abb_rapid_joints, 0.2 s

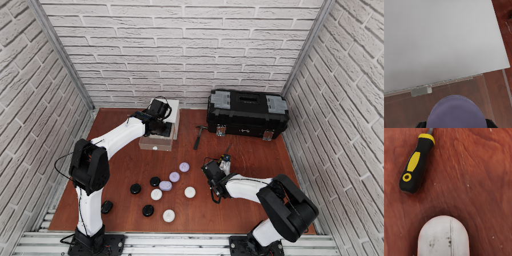R joints 37 87 33 -11 30 47, 282 -202 26, 58 -20 -79, -30 -95 2, 61. L joints -27 118 99 -40 -6 -12, 474 80 135, 51 -16 -84, -24 -97 4, 42. Camera -116 -48 884, 63 -1 -78, 1 -100 1
T_ROB_R: MoveAbsJ [37.0,87.0,32.6,-11.0,30.4,47.0], vmax, fine, tool0;
T_ROB_R: g_MoveTo 61.0;
T_ROB_L: MoveAbsJ [-27.0,117.5,99.3,-39.5,-5.9,-12.1], vmax, fine, tool0;
T_ROB_L: g_MoveTo 41.8;

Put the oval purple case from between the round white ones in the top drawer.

T_ROB_R: MoveAbsJ [36.3,89.6,32.4,-6.9,29.0,46.4], vmax, fine, tool0;
T_ROB_R: g_MoveTo 61.5;
T_ROB_L: MoveAbsJ [-26.8,118.2,98.8,-37.5,-6.0,-11.7], vmax, fine, tool0;
T_ROB_L: g_MoveTo 30.7;
